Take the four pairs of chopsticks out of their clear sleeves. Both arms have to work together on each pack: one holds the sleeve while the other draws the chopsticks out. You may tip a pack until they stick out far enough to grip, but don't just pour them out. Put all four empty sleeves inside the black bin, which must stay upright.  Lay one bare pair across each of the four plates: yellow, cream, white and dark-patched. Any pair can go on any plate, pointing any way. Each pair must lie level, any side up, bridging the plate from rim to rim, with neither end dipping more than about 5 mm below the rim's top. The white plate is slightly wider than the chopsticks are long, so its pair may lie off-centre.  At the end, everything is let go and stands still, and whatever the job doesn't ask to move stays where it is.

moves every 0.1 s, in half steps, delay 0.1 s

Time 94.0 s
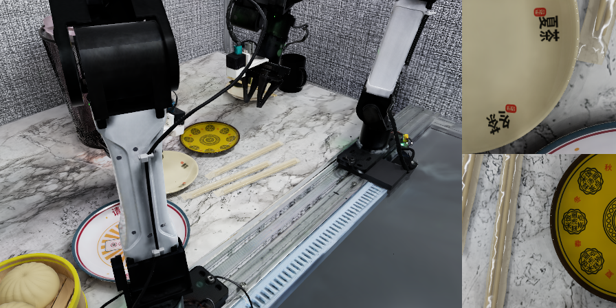C534 R511601448472591468429503570034 L461613392518597517570499429009

hold
hold
hold
R520498510 L513502512499498502526
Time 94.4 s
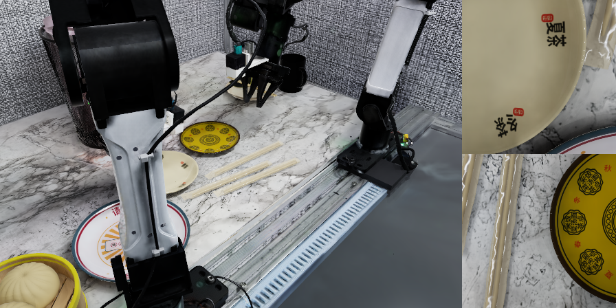C534 R511601448472591468429503570034 L460613393518597518570500429009

R543496520498500496500 L527504528500496500526
R572490547498506496500 L559506552500500500513
R596482565497512498500 L584510571499506502500
R604478571497520500500 L595516576499510502500
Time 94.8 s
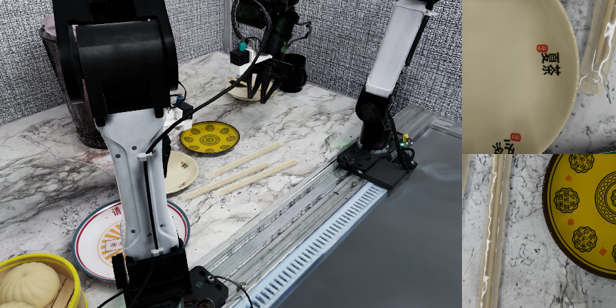C534 R515600455471591470432502574034 L466612397519596519569500427034

R604482565496522499500 L593520572498512503500
R580490547494518501500 L566522552496510505500
R556496532494516501500 L548522536496510505500
R531496508496506502500 L520518517496504505500
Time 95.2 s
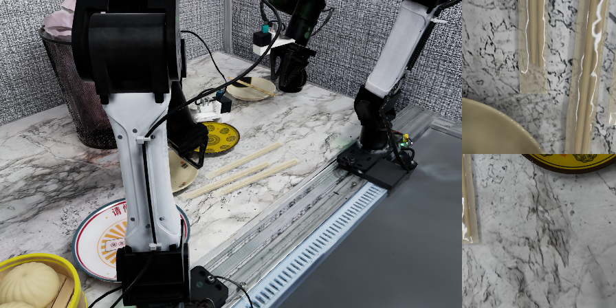C534 R528597470466591478447500585034 L482614408522596516560500420034

R516496492 L504516508496500505500
R511496486495498504500 L496512505496498505500
R509496484495498504500 L496512505496498505500
R509496484495498504500 L496512505496498505500
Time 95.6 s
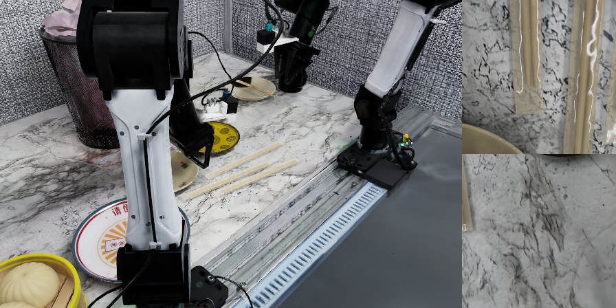C534 R530597472465591479449500586034 L484615409523596516558499419034

R508498483 L498512503496498505500
R507502488 L496510502498498506500
R504504491 L497504500
R502504497
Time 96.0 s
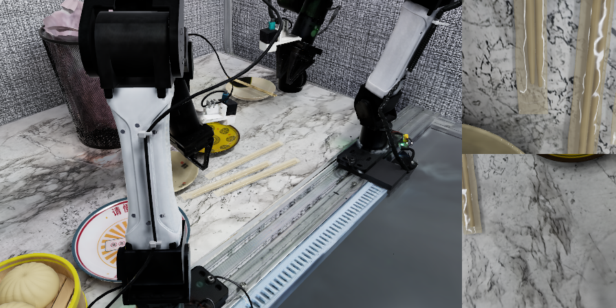C534 R531596470464590477448501585034 L483616409521597515559499419034

hold
hold
hold
hold
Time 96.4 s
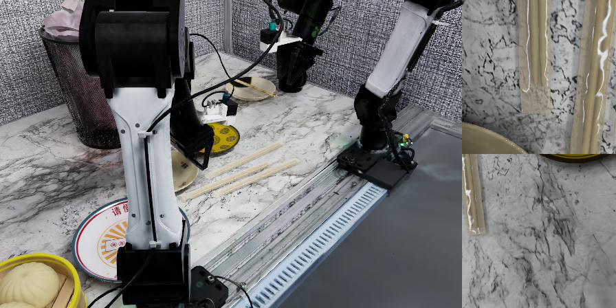C534 R531596470464590476448501585034 L483616409520597515559500420034

L511504516501496498500
L520506530503492500500
L537520550506494499500
L550530563508496499500
L540542550506498499500
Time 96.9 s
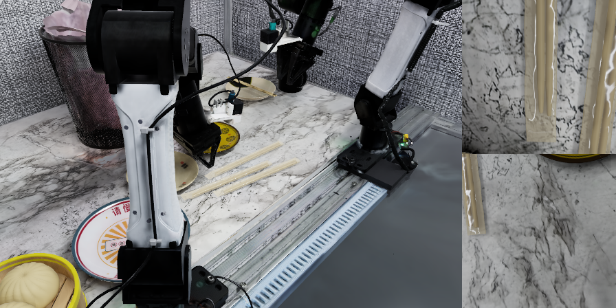C534 R531596470464590476448501585034 L487618414520597516560501420034

L526548535504500498500
L507542510500500500500
L499534494497500500500
L497524488
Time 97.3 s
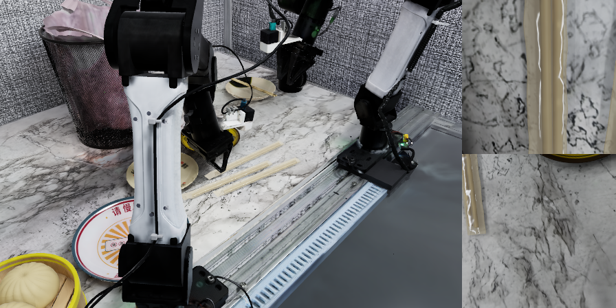C534 R531596470464590476448501585034 L492625419520597517559502419034

L496520485
L495516486
L497516488
L495516486494500501500
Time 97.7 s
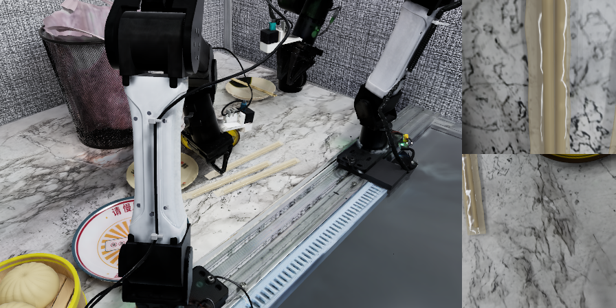C534 R531596470464590476448501585034 L492626419520596517559502419034

L495516486494500501500
L497512488
L499508492
L500502497
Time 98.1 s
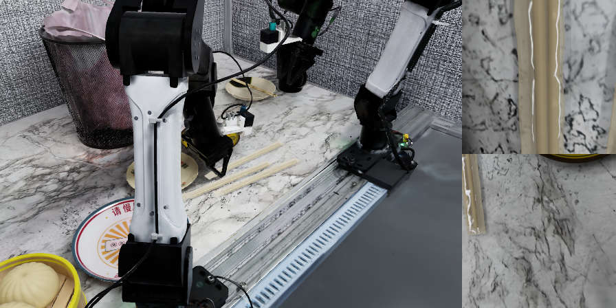C534 R531596470464590476448501585034 L492627417520597515559500419034

hold
hold
L501500498500500500475
L500500497500500500475
L498500499500500500488
